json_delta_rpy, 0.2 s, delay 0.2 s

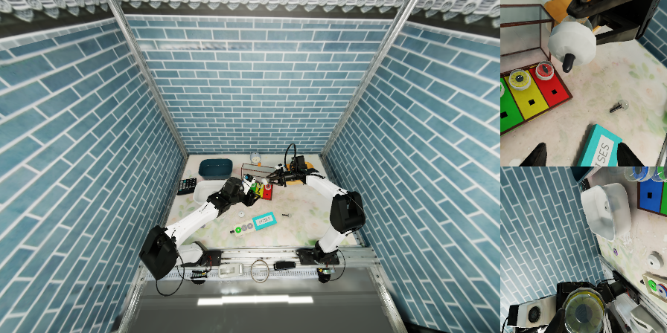R 353 -57 213, 1 96 -30, -28 -28 -92, 30. L 269 24 195, 40 -74 -54, -69 -63 35, 55. Camera -107 61 891, 63 -1 -77, -1 -100 1

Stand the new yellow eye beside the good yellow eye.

{"right": {"position": {"x": 2.4, "y": 3.7, "z": -6.1}, "rotation": {"roll": -5.5, "pitch": -5.2, "yaw": 1.5}, "grip": 0.21}, "left": {"position": {"x": -18.4, "y": 8.5, "z": -18.3}, "rotation": {"roll": 7.3, "pitch": 1.4, "yaw": -2.1}, "grip": 0.39}}
